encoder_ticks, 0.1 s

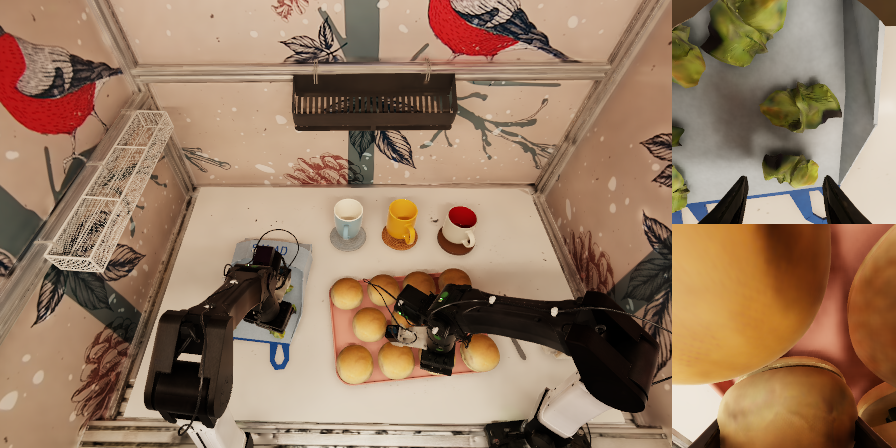R joints 45 95 53 -53 5 -24, 185 -141 37, -1 -12 -99, 94 -35 3, 70. L joints -12 101 60 -45 1 11, 302 238 35, 4 -2 -100, -40 -91 0, 55. Camera -74 108 897, 61 -5 -79, -10 -99 -1
2558,3128,2655,1448,2107,1771,70,1907,3196,2731,1532,2061,2178,55

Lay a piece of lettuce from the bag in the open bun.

2536,3076,2643,1458,2059,1729,68,1904,3220,2713,1548,2064,2176,55
